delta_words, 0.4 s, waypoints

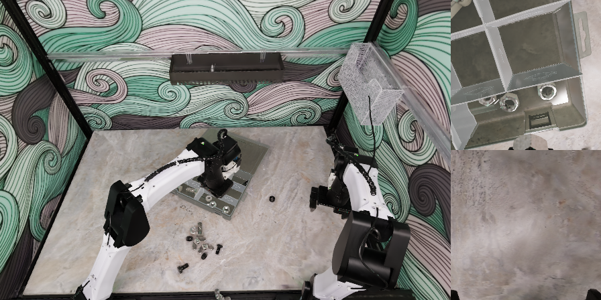R 313 763 384, -1 100 -1, 96 0 -29, 93. L -35 768 460, 10 99 10, 75 -1 -66, 23. Camera 881, -1 76 65, 100 2 0

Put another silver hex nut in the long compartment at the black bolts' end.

R right 0 tipaway 0 L right 6 down 54 near 2 tipnear 4 ccw 6 tipleft 3 close 23
